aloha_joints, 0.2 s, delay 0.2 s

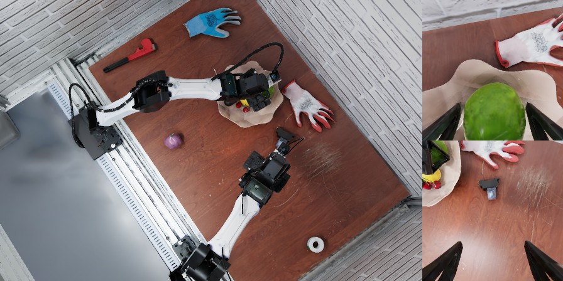R joints 18 95 75 -40 0 0, 396 -180 149, 46 14 -88, 30 -95 0, 89. L joints -25 140 114 -26 -9 -11, 565 58 58, 61 -12 -78, -20 -98 -1, 89. Camera 166 -170 1443, 10 13 -99, 81 -59 0
[-0.441, 2.438, 1.991, -0.461, -0.161, -0.190, 0.99, 0.307, 1.665, 1.303, -0.696, -0.003, -0.008, 0.99]

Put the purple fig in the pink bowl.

[-0.472, 2.191, 1.755, -0.491, -0.165, -0.212, 1.00, 0.307, 1.665, 1.303, -0.696, -0.003, -0.008, 1.00]
